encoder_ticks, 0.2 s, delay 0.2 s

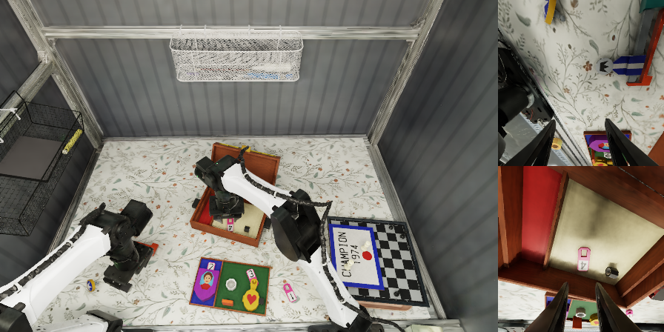R joints 43 136 122 -77 0 40, 333 13 63, -2 0 -100, 6 -100 0, 40. L joints -19 70 49 -74 -2 -89, 148 257 93, -10 6 -99, 93 -34 -11, 70. Camera -122 -49 882, 63 -1 -77, -2 -100 0
2536,3595,3439,1176,2046,2503,40,1830,2848,2600,1202,2028,1034,70

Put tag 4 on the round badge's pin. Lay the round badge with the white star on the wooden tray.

2535,3595,3432,1184,2052,2508,40,1987,2819,2575,1194,1991,947,69
